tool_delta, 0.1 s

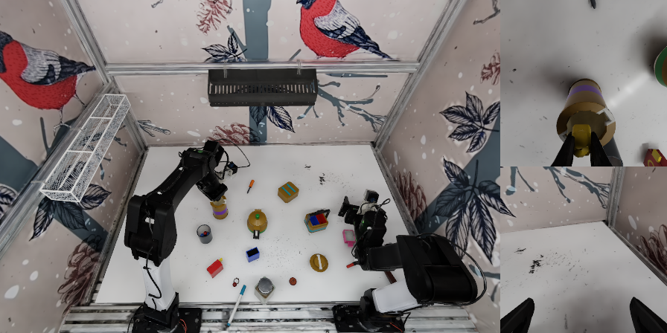R 397 785 478, 24 25 94, 97 1 -25, 91. L -129 767 493, 9 99 10, 72 0 -70, 15. Camera 883, -1 77 64, 100 1 0

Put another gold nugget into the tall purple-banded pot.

R500500500 L499503505499500500494
